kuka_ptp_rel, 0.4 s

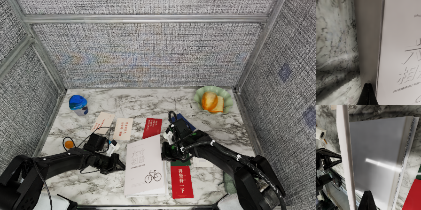R joints 32 83 51 -35 -31 36, 218 -65 104, 1 61 -79, 4 -79 -61, 0. L joints -21 84 29 -14 40 -31, 200 111 34, 3 -70 -71, 3 -71 70, 0. Camera -124 -53 888, 64 0 -77, 0 -100 0

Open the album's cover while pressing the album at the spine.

R: PTP_REL {A1 0.18, A2 -0.22, A3 -0.53, A4 0.69, A5 0.07, A6 0.31}
L: PTP_REL {A1 0.21, A2 -0.02, A3 0.01, A4 -0.20, A5 0.05, A6 0.26}
